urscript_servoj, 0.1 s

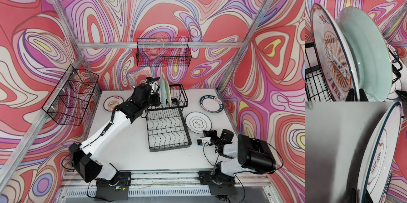R joints -20 86 7 39 -32 -113, 288 -312 18, 79 28 -55, 52 18 84, 6. L joints -38 84 85 -27 -5 -21, 367 40 344, 76 -47 -44, -38 -88 29, 5. Camera -117 67 877, 63 0 -77, -1 -100 -1
servoj([-0.3412, 1.5067, 0.1277, 0.6874, -0.5669, -1.9696]) # right
rq_move(238) # right
servoj([-0.6715, 1.4616, 1.4784, -0.4703, -0.0898, -0.3645]) # left
rq_move(240) # left

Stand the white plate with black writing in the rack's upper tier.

rq_move(255) # right
servoj([-0.6615, 1.4334, 1.4358, -0.4406, -0.0603, -0.3627]) # left
rq_move(255) # left
